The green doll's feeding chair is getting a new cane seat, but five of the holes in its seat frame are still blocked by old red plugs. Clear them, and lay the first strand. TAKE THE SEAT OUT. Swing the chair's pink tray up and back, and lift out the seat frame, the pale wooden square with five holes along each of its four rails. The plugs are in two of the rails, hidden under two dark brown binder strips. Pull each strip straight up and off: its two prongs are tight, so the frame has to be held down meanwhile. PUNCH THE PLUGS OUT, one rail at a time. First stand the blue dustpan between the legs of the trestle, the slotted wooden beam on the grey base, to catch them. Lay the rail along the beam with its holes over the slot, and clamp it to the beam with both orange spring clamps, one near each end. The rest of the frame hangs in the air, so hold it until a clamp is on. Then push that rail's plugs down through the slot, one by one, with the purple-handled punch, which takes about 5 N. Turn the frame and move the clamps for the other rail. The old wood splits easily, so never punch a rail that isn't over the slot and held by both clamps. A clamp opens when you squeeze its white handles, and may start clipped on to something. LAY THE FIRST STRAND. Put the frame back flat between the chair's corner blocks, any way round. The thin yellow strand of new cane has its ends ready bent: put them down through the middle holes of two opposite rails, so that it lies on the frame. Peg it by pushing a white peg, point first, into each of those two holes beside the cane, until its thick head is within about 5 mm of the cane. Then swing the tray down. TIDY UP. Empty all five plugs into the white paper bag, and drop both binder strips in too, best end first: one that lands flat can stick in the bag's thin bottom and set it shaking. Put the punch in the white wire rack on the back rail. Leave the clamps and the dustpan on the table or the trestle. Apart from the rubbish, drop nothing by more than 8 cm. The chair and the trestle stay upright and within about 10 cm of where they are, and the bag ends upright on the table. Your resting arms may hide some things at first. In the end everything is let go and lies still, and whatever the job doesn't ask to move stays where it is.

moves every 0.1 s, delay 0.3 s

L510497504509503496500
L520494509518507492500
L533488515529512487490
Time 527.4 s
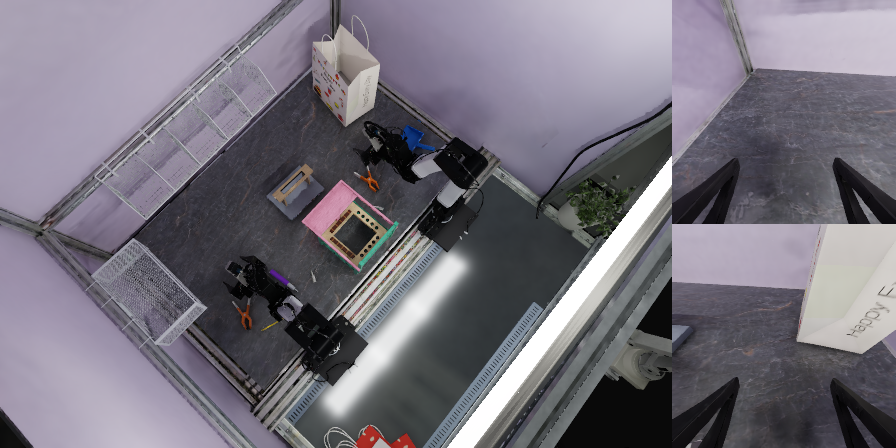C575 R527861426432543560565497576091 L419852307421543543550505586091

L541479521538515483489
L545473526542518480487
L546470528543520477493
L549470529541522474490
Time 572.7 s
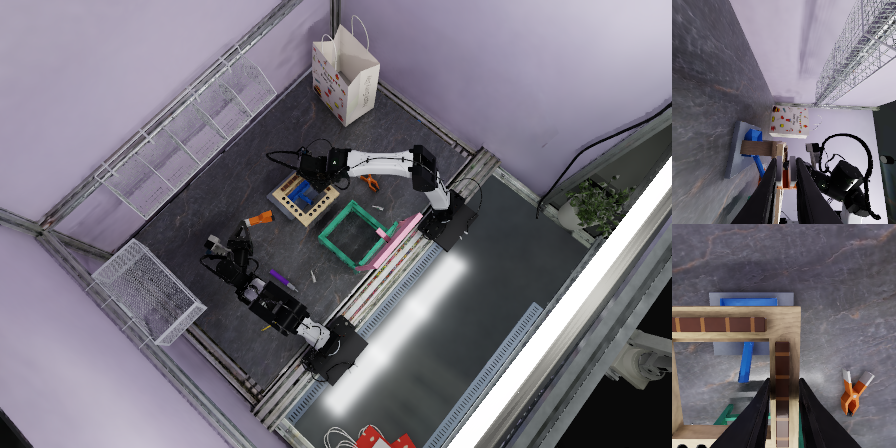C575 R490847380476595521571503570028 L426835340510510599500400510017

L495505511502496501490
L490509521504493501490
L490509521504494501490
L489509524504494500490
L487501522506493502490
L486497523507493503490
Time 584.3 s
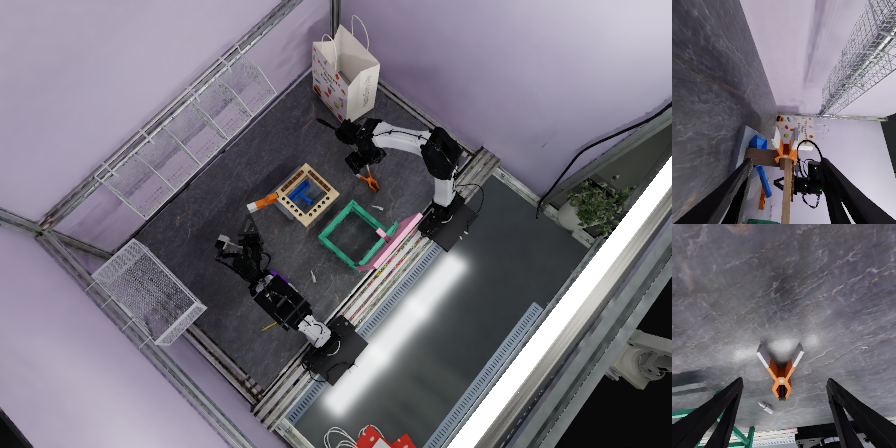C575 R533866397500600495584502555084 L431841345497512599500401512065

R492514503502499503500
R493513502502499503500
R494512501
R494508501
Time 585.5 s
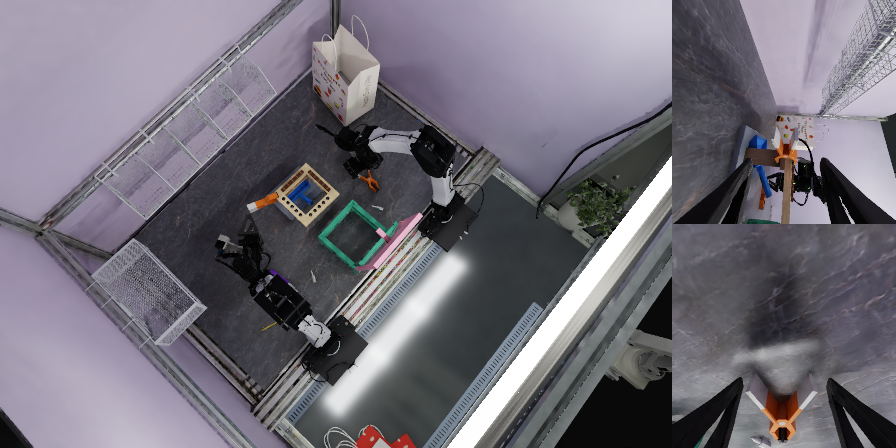C575 R531876398497600497582504556082 L431840345497512599500401512065

hold
hold
R500500501500500500460
R500500501500501500460
R500500501500501500460
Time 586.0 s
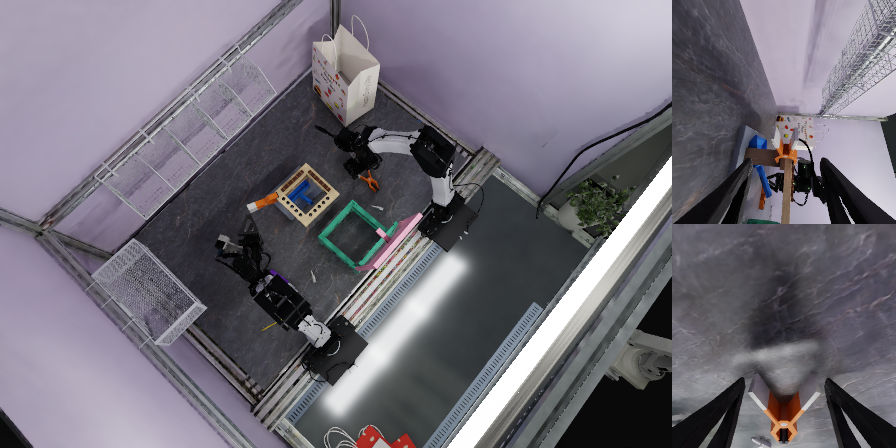C575 R530876398497600497582504557080 L431840345497512599500401512065

R501500501500501500460
R501500501500501500466
R501500500500500499484
R500500500500500499484
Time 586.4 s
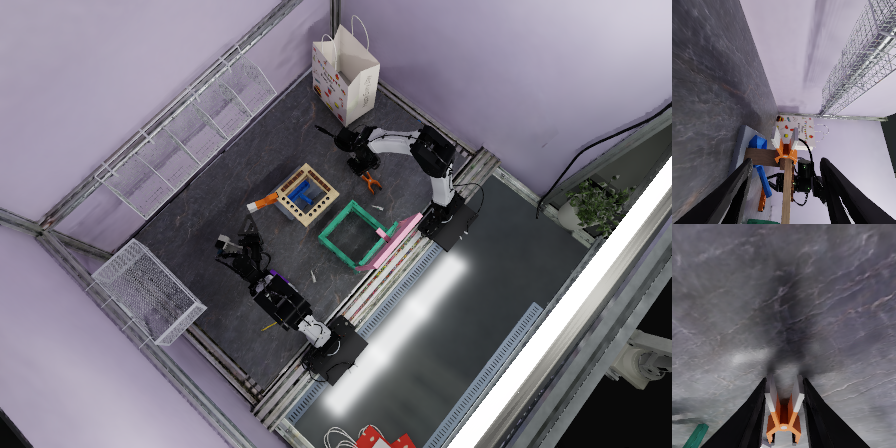C575 R530876398497600497582504557017 L431840345497512599500401512065

R500499500501500500484
R501486500
R501474500500501500490
R499461503499505507490
R494450507499510515490
R489451509497516527490
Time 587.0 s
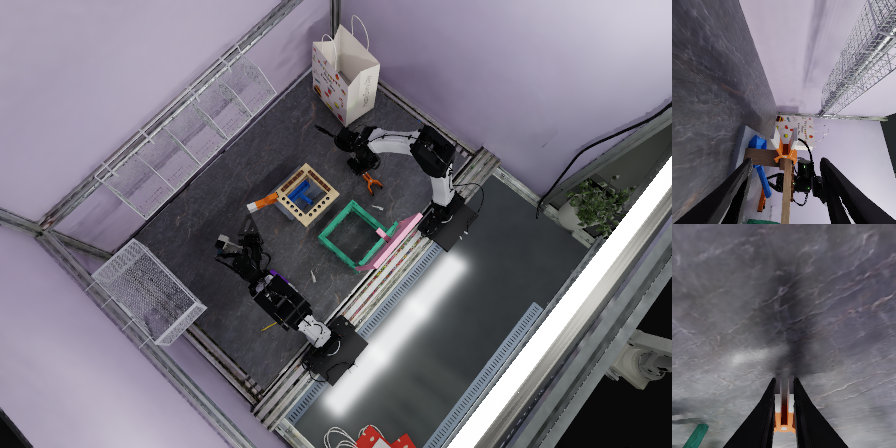C575 R531876398499600496582503557017 L431840345497512599500401512065

R486457511496521535490
R483467509494522540490
R478472507493522543490
R471470510494522546490
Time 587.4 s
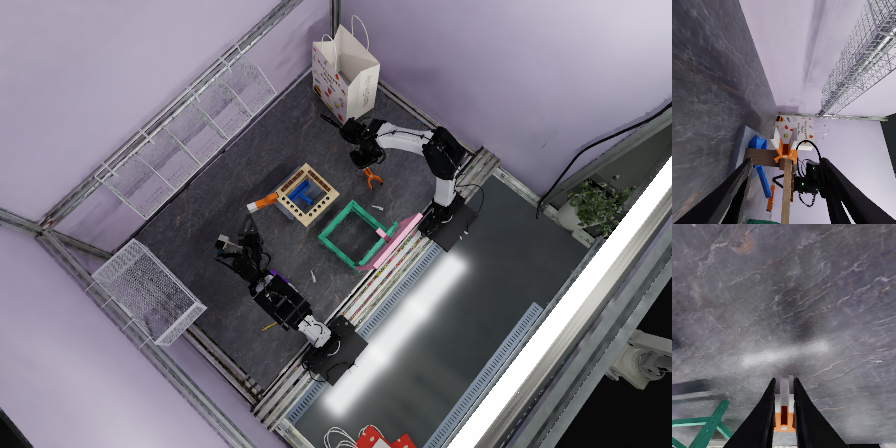C575 R530864400477597497587522543018 L431840345497512599500401512065

R467464514496523549490
R465458517497523550490
R465454519498523551490
R465450522499523552490
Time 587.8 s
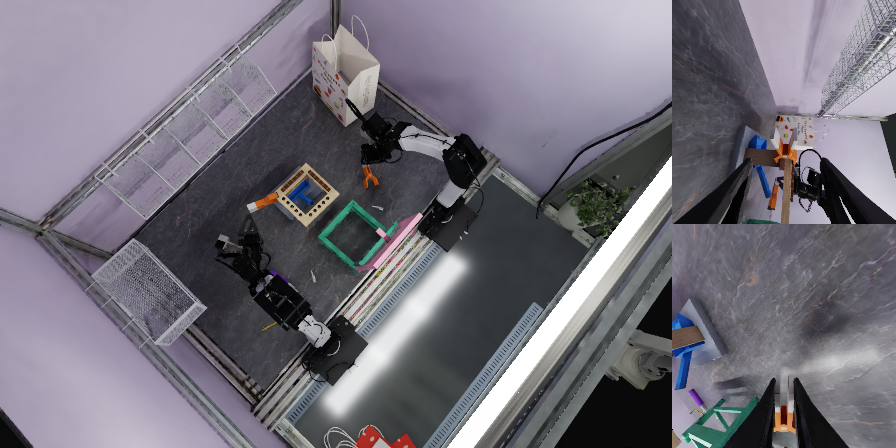C575 R528863400449586499584550521018 L431840345497512599500401512065

R467447523500524552490
R469445522501521548490
R471441520503517545490
R475443519505512537490
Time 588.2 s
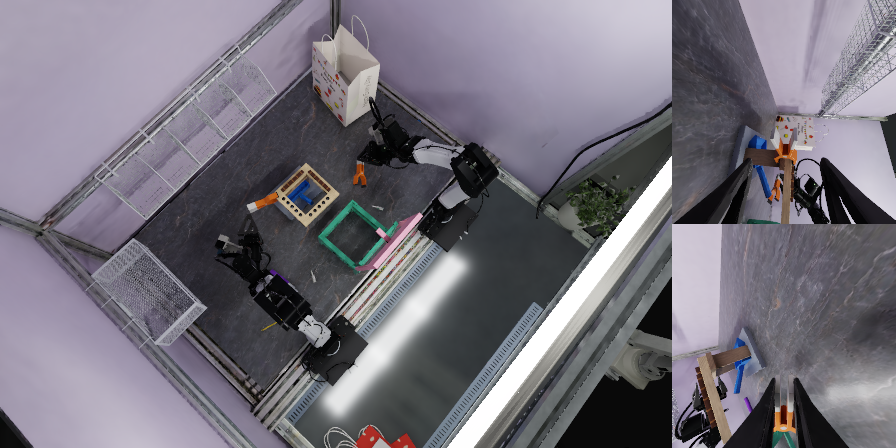C575 R521861403422562513562579497018 L431840345497512599500401512065

R480451514505508529490
R486459510506505520490
R490466506506503515490
R493473504506501510490
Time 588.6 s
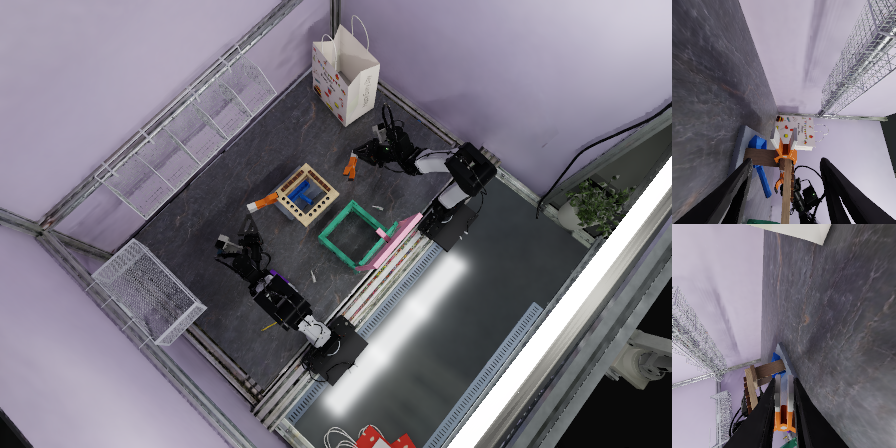C575 R515853408410536527533593487018 L431840345497512599500401512065

R495479502505500508490
R495481501505500507490
R495482501505500507490
R496484500505500506490
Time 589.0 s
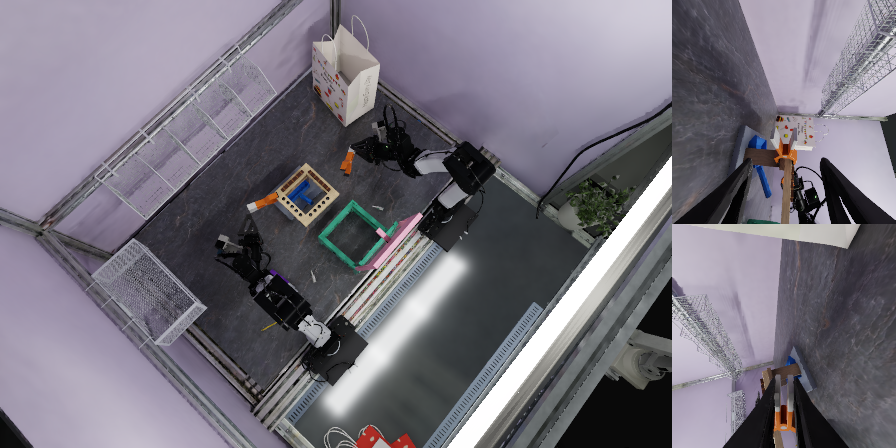C575 R514849409409530529528595488018 L431840345497512599500401512065

R497487500504500504490
R499491501503500503490
R500494501
R500495501
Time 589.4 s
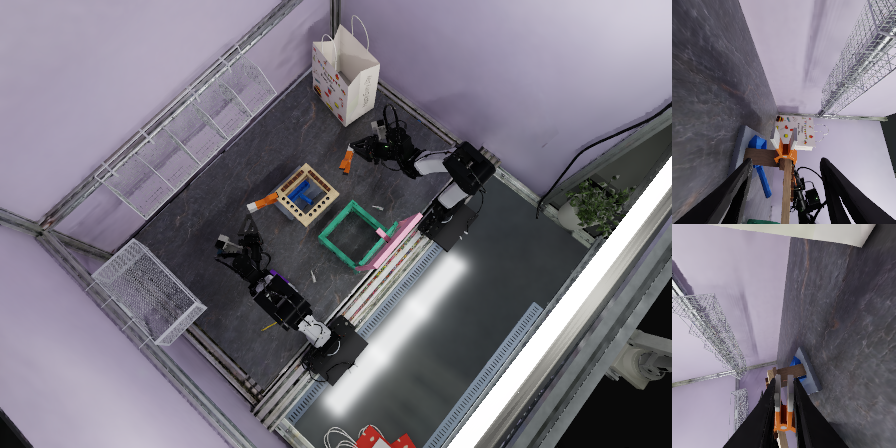C575 R512847409408526530524597491018 L431840345497512599500401512065

R501498500
hold
hold
hold
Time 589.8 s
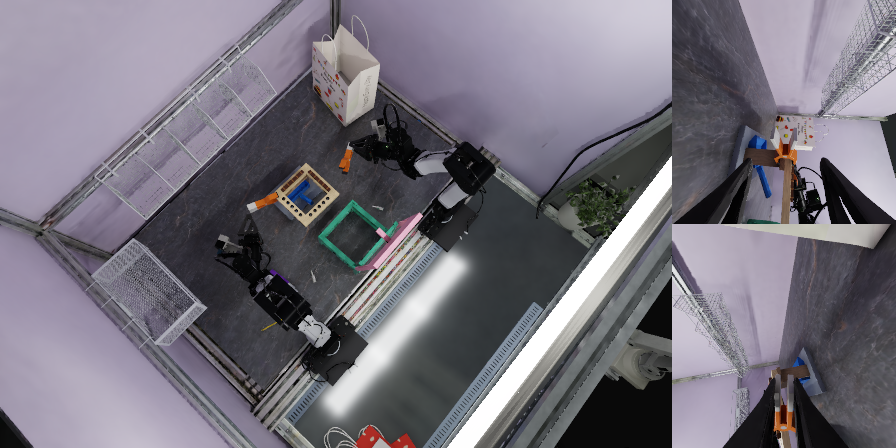C575 R512845409408523530522597493018 L431840345497512599500401512065

hold
R493503504501508502490
R485505507503516506490
R475507512505527510490
R472508519506536513490
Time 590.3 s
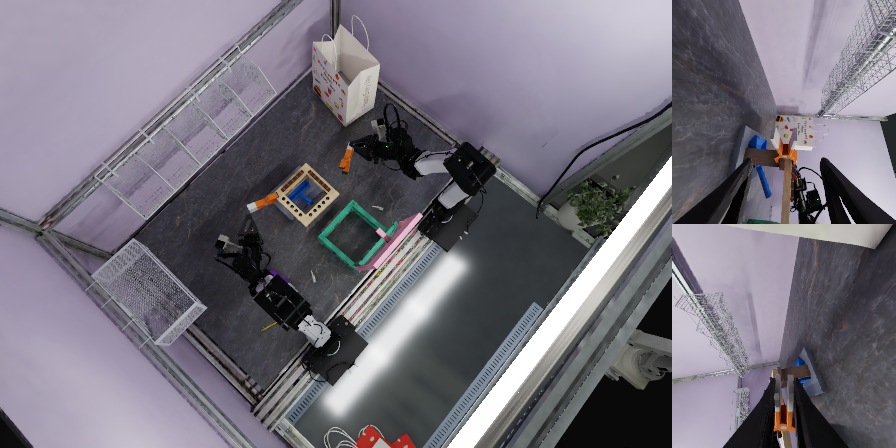C575 R512845409408523531522597493018 L431840345497512599500401512065

R476498525507538515490
R481486530509537518490
R487475526509530517490
R491478516506522513490
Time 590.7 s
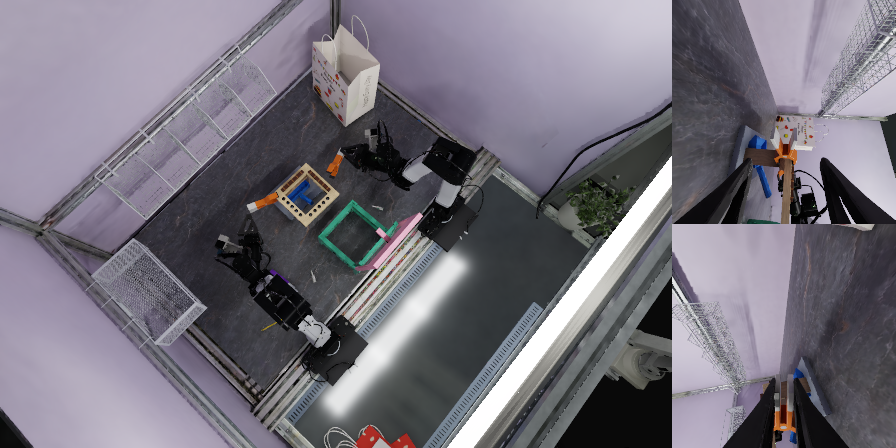C575 R500854409418518554517598492018 L431840345497512599500401512065

R494486506503514508490
R493494502501509504490
R495501502500505502490
R497504502500504500490
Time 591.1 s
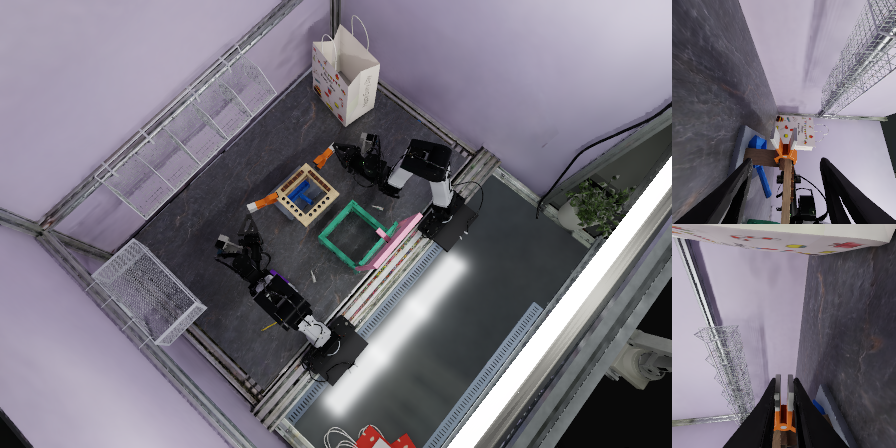C575 R496847414427505568504600497018 L431840345497512599500401512065

R498505502
R497505501
R496506501
R496506501
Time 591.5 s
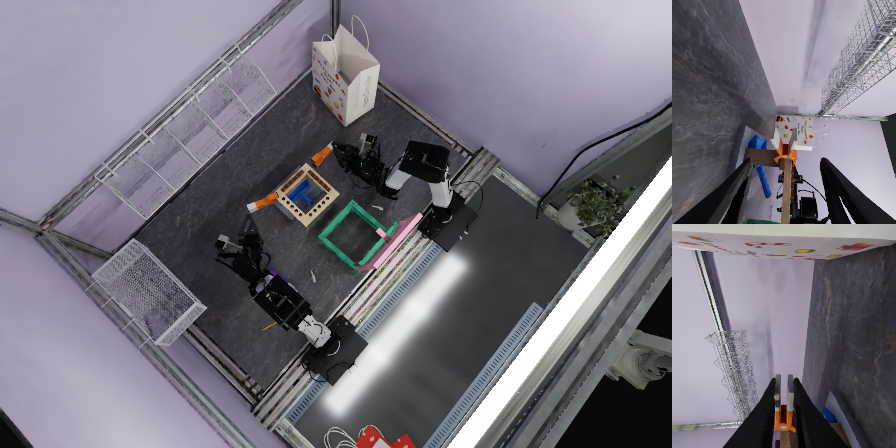C575 R496846414430503571502600498018 L431840345497512599500401512065

R496505501
R498502500
hold
hold
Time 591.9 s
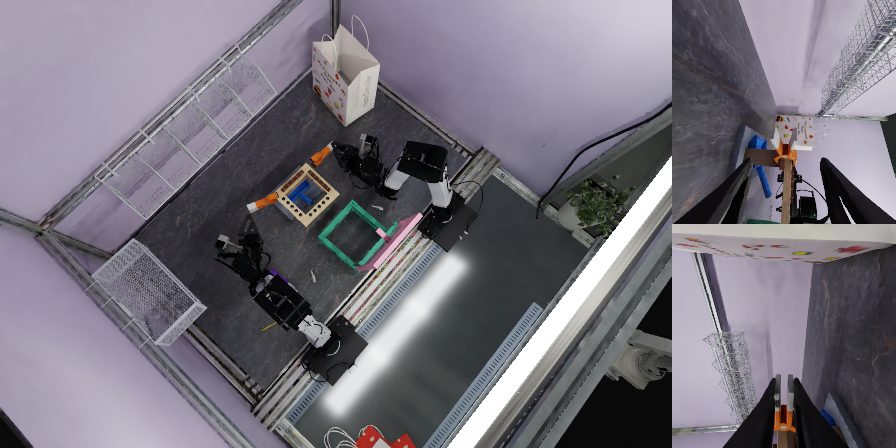C575 R495848414431503572502600498018 L431840345497512599500401512065

R498501498
R496500496
R495500495
R495501495
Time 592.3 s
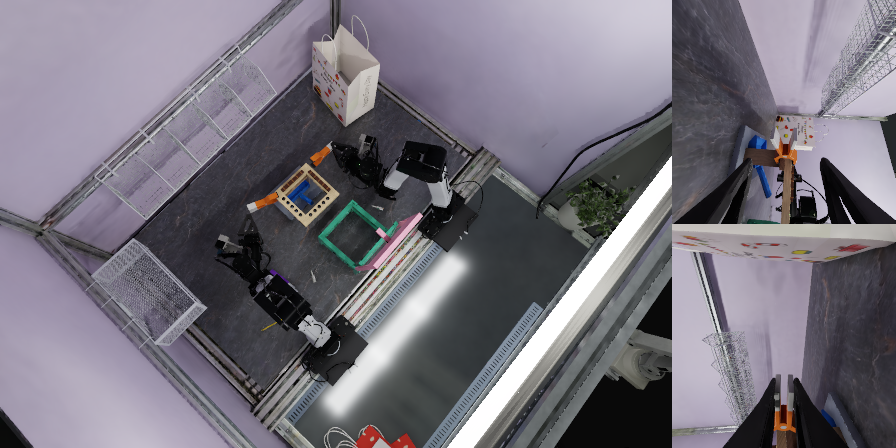C575 R495848414431503572502600498018 L431840345497512599500401512065

R495503495
R495503495
R497503497
R497503497
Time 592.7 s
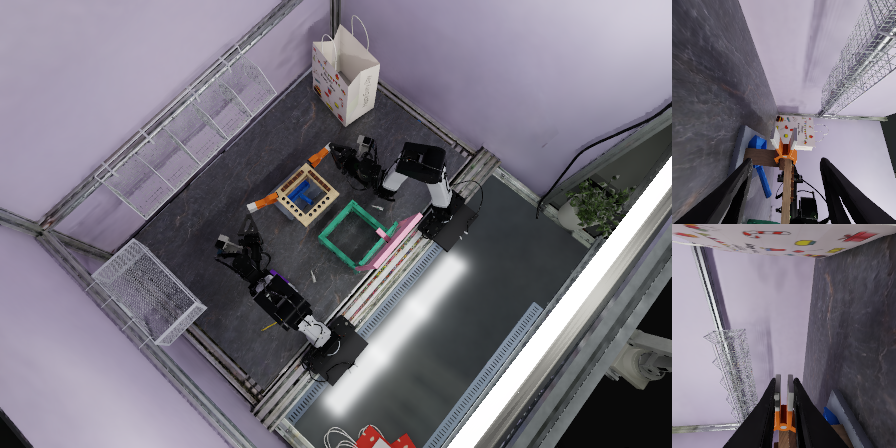C575 R493847412430502572501600498018 L431840345497512599500401512065

R496503496
R496503496
R497503497
R499503500
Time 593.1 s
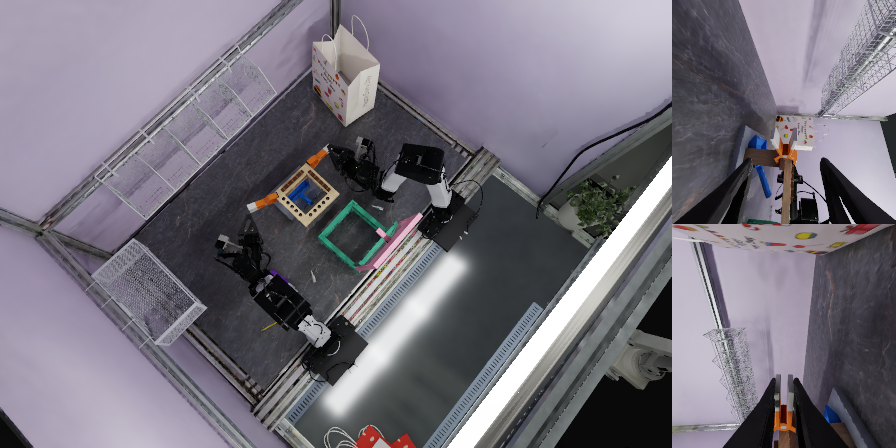C575 R492847411431502572501600498018 L431840345497512599500401512065

R500503500
R500503500
R500503500
R500503500
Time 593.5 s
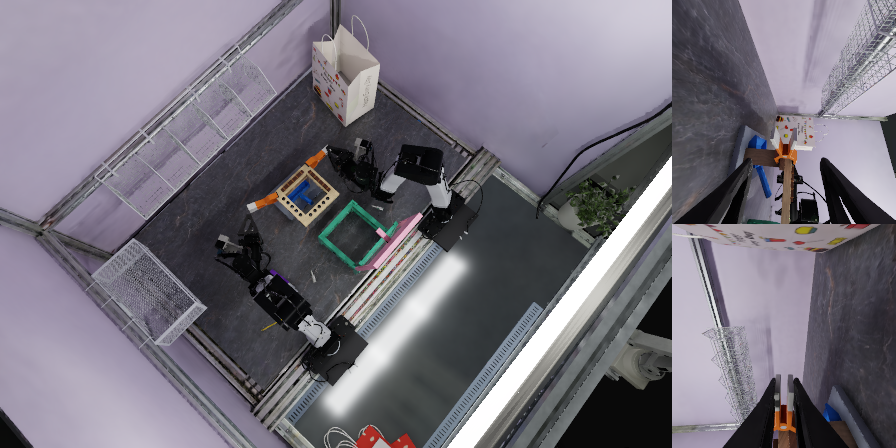C575 R491847410431502572502600498018 L431840345497512599500401512065

R500503500
R500502500
hold
hold
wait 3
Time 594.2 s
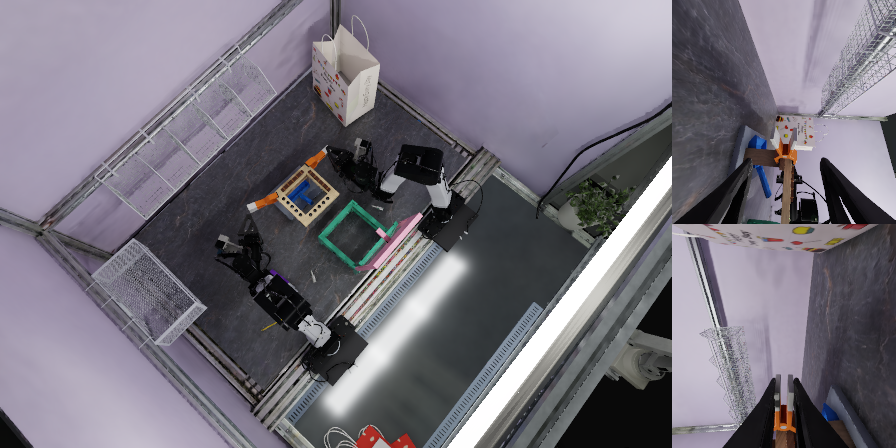C575 R491848410431503572503600498018 L431840345497512599500401512065

R500499500500500500514
R500499500500500500506
hold
R500499500500500501493
hold
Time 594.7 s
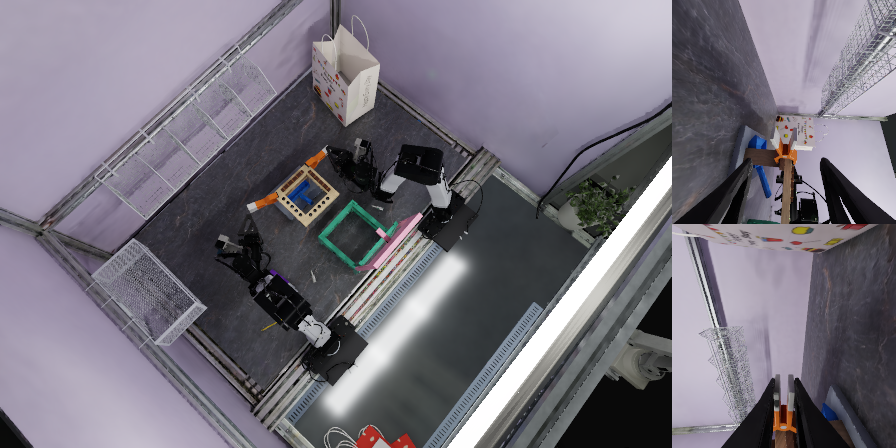C575 R491848410431504572503600498030 L431840345497512599500401512065

hold
hold
R500499500500500501518
R500499500500500501518
R500499500500500500509
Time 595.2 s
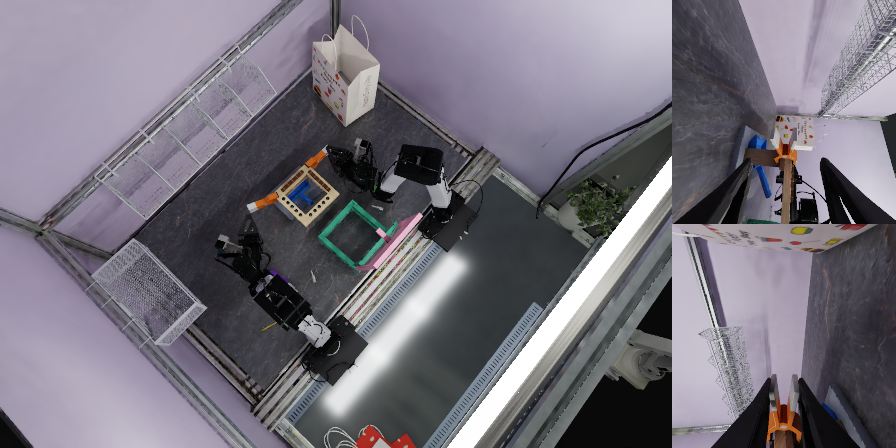C575 R491848410431504572503600498027 L431840345497512599500401512065

hold
hold
hold
R500500500500499500523
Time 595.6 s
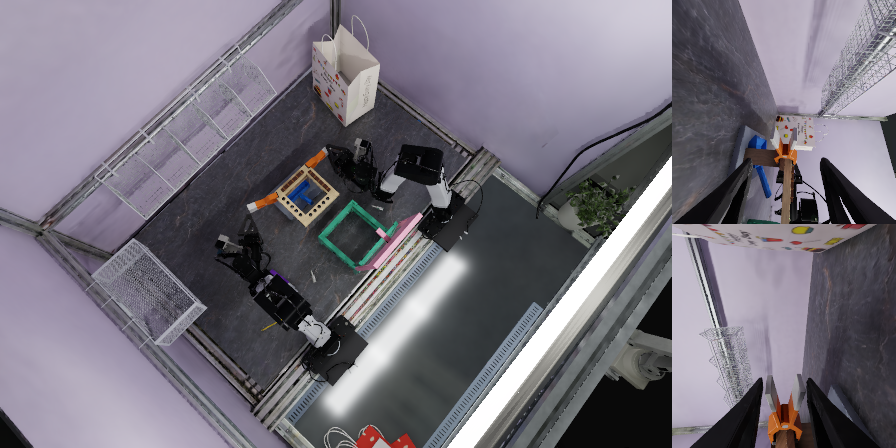C575 R491848410431503572502600497043 L431840345497512599500401512065

R500500500500500500523
R500500500500500500512
hold
hold
hold
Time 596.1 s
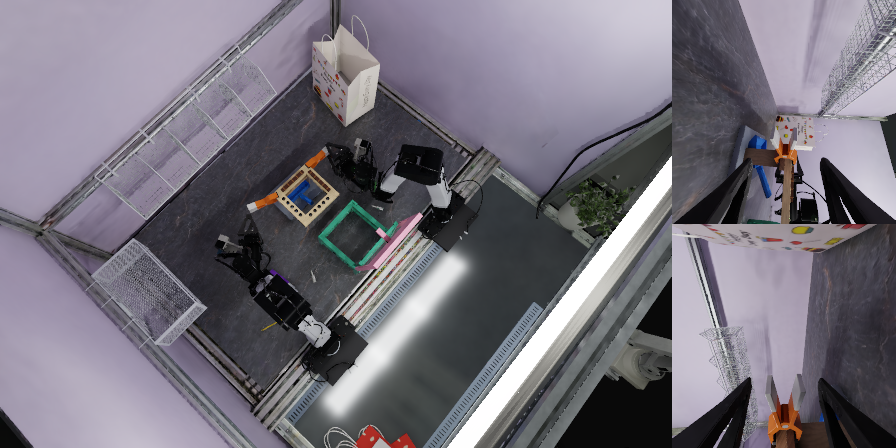C575 R491848410431503572502600497066 L431840345497512599500401512065

R509499492498499498500
R517497483496499496500
R523493473497497494500
R525490469499496492500
R515484464509487489500
R507479460518479486500
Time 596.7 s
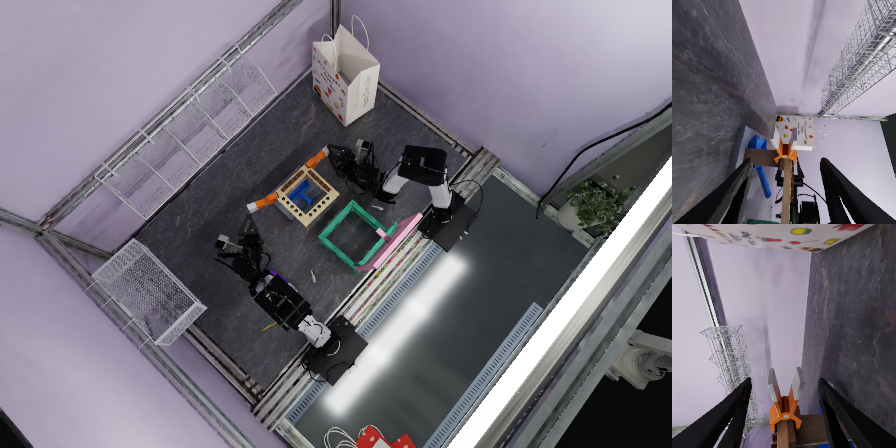C575 R494845406429505570503600496066 L431840345497512599500401512065

R498473455527472484493
R493468450531467483493
R491468446534464482492
R490471444535463481495
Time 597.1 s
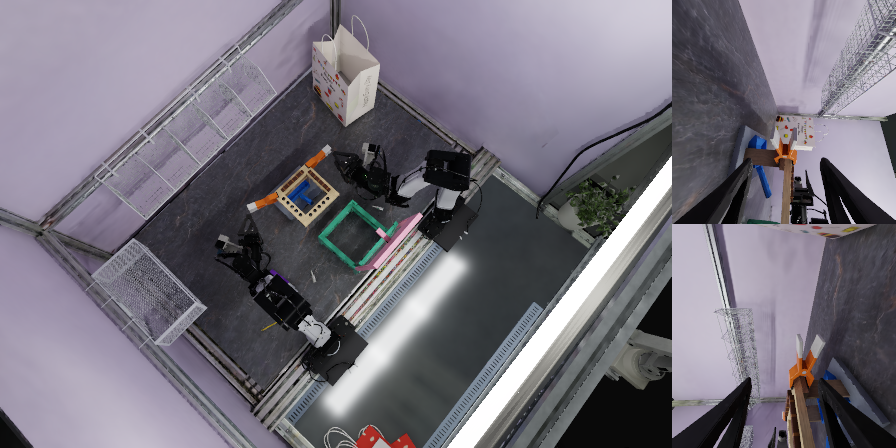C575 R497835395420502559509599508064 L431840345497512599500401512065

R489473442536462481493
R487472441536461481495
R488474443536461482493
R490478446536462481495
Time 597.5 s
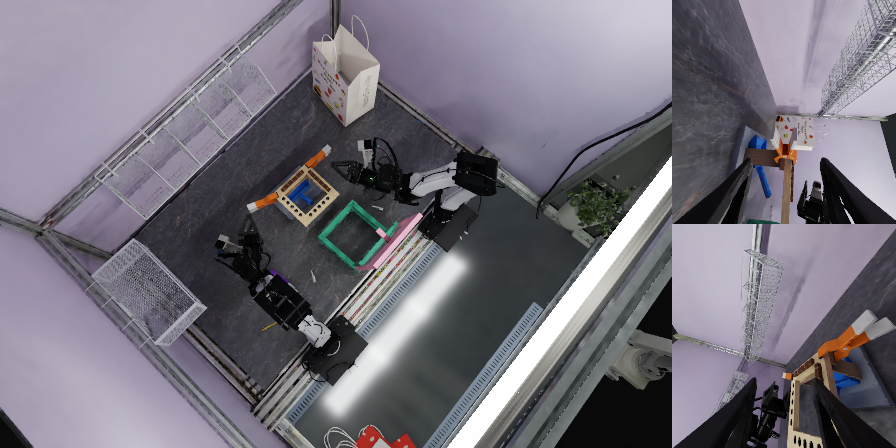C575 R495821380405499530512590541054 L431840345497512599500401512065

R490489452536462481494
R491497459536461481500
R490508470536461481494
R488519480536461480500
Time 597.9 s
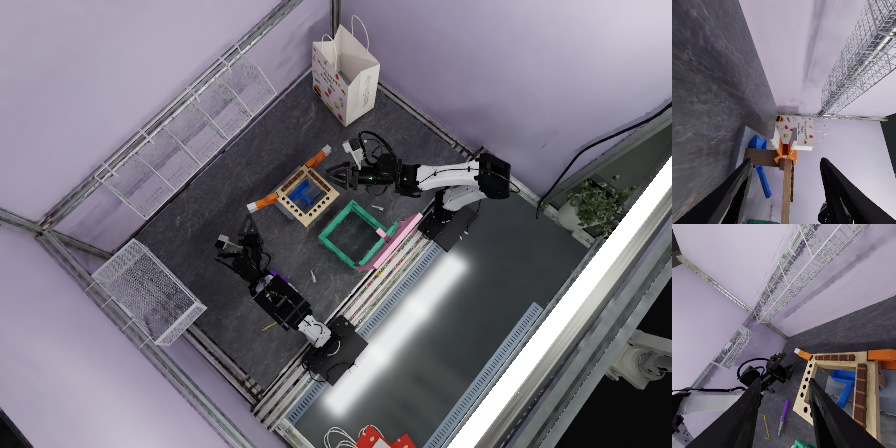C575 R490808366400507497502570572046 L431840345497512599500401512065

R487532493535462480494
R487539501534461480500
R486550515534461481495
R486557525534460482500
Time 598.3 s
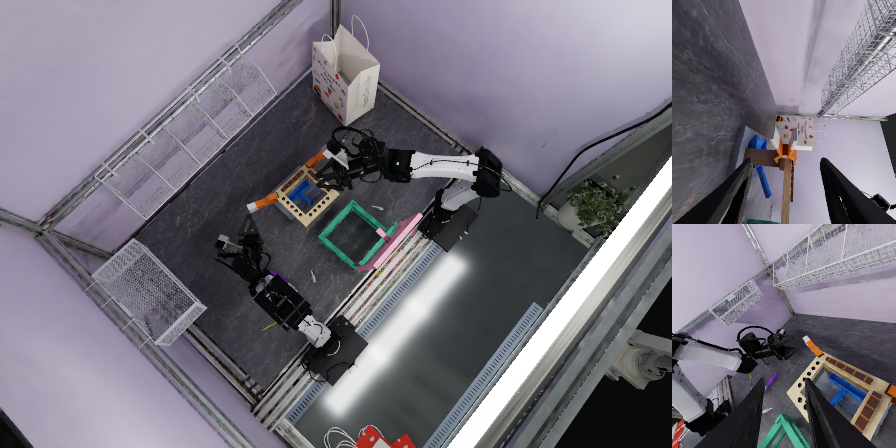C575 R483805362409528469483542589039 L431840345497512599500401512065

R489562531532460482495
R491563533530461482500
R499554525525465484500
R505546519521470485500
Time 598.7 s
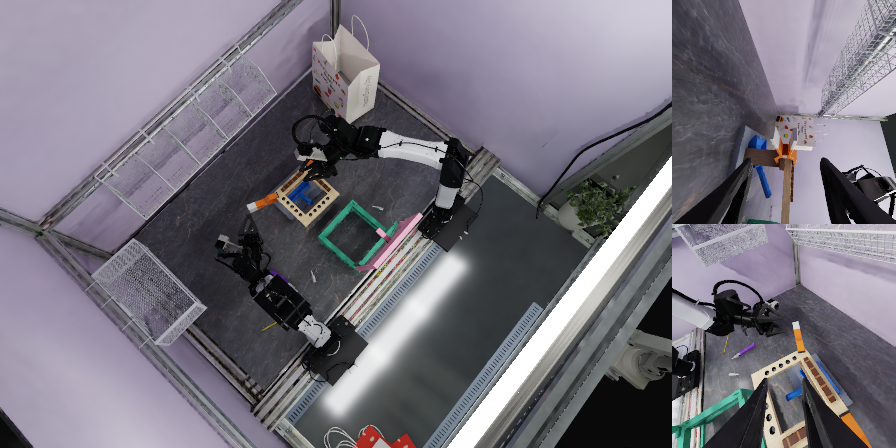C575 R472817375428556458459515590033 L431840345497512599500401512065

R514534510514478487500
R516525505509484489500
R519519501503490490500
R516514500500494492500
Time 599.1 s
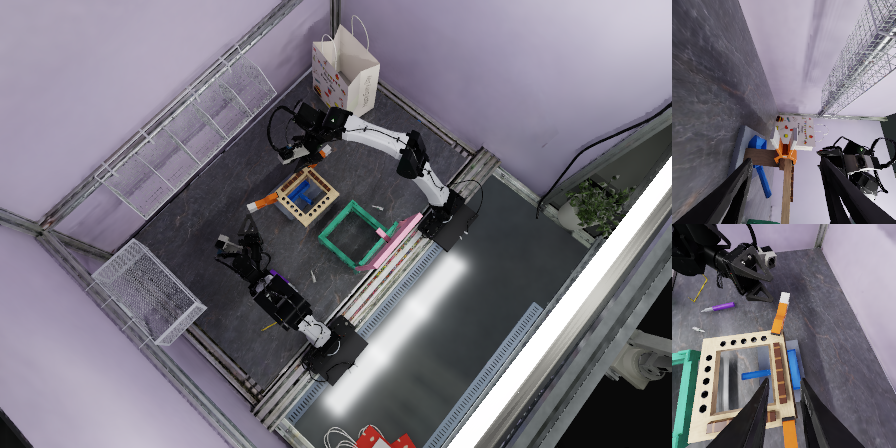C575 R465829386447573457436498576031 L431840345497512599500401512065

R513512499499497493500
R510511500498498494500
R508510500498499495500
R507510500497499495500
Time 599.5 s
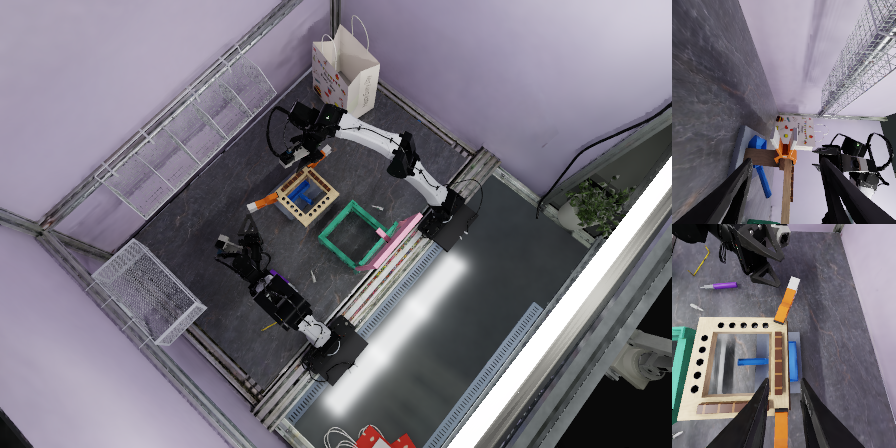C575 R468831386454577457430498571031 L431840345497512599500401512065

R506509500497499496500
R504507499498500497500
R502502498
R500499497
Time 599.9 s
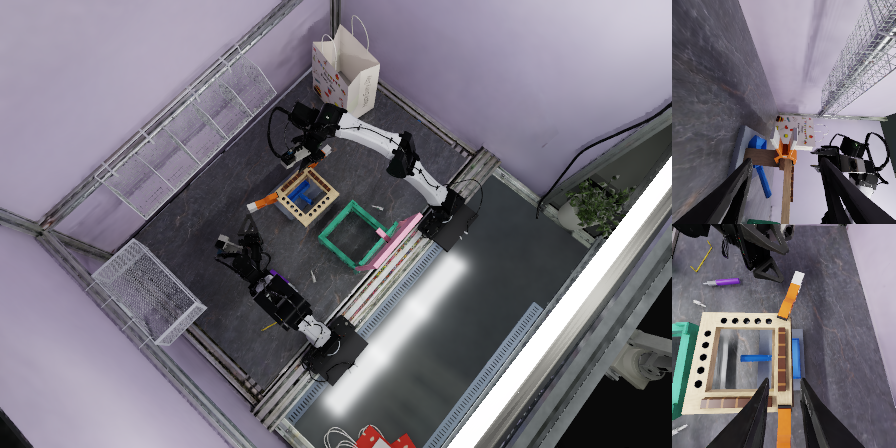C575 R469833386457579456429500571031 L431840345497512599500401512065

R500499497
R500499498
R500498498
R500497499
R500497499
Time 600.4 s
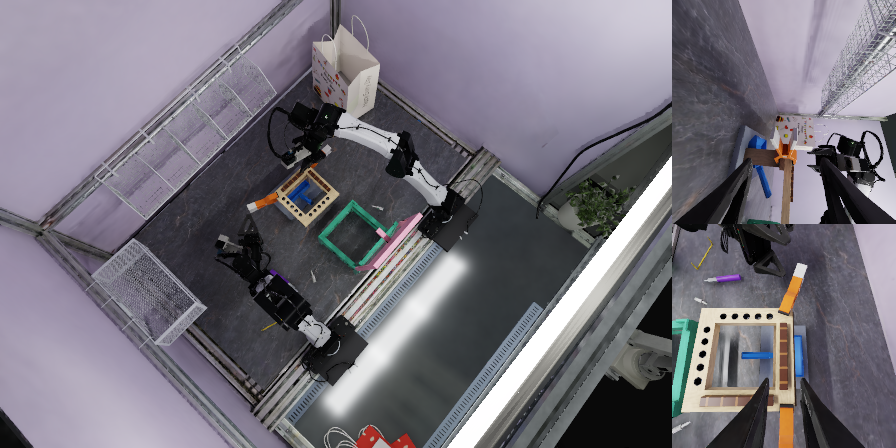C575 R470835386458579456429502571031 L431840345497512599500401512065

R499495499
R499494500
R499494500
R499494500
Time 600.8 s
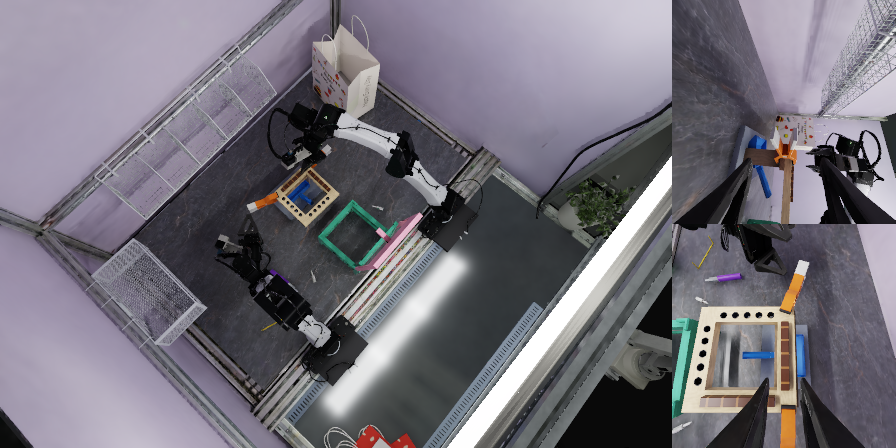C575 R470836386459579455429503571031 L431840345497512599500401512065

R499494500
R500495500
R500495500
R500495500
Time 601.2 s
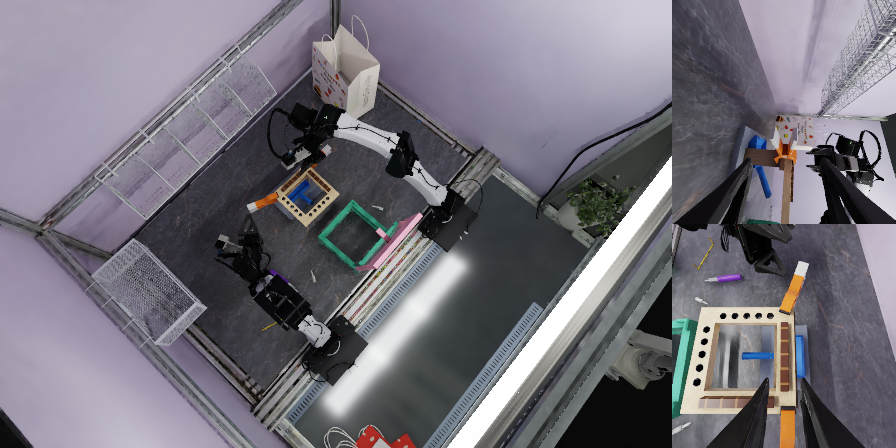C575 R470835386458579455429503571031 L431840345497512599500401512065

R500495500
R500497500
hold
hold
hold
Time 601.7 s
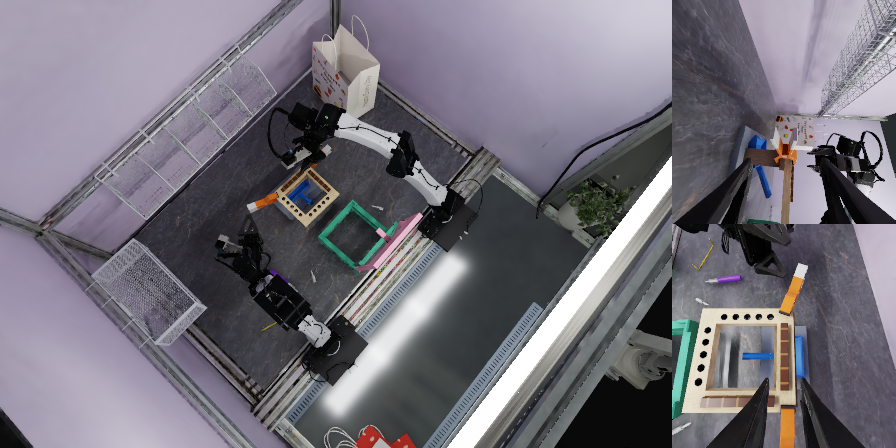C575 R470834386458579455429502571031 L431840345497512599500401512065

R494505493500499500500
R489511488
R487513486
R486518484
R488523486499499497500
R490524490499500496500
R491525494500500496500
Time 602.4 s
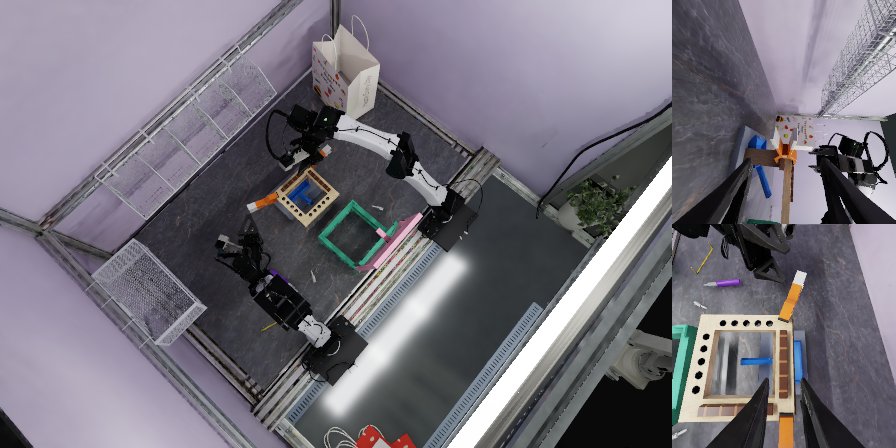C575 R467834383456578455429500570031 L431840345497512599500401512065

R492528496500500496500
R492531496500500495500
R494534497500500494500
R495537497500500494500
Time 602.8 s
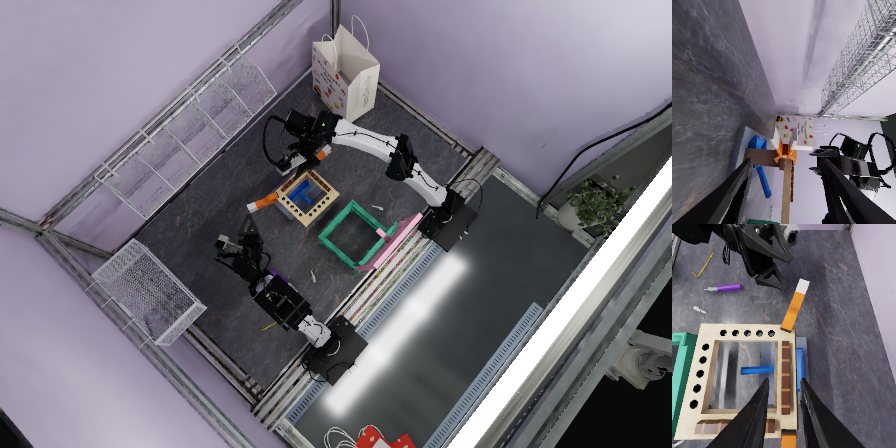C575 R465834381455577455429499570031 L431840345497512599500401512065

R496539497500500493500
R497537497500500493493
R497530498500500494493
R498529499500500494500
